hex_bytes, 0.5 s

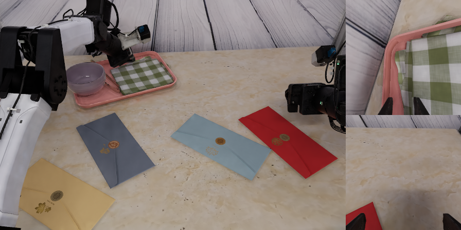R 331 431 558, 0 48 88, 100 -3 2, 88. L -141 464 803, 38 68 62, 35 52 -78, 23. Camera 516, 0 67 74, 100 1 0

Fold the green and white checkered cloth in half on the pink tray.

80080080080080080000079785B8AD7F87FA7F8C1C
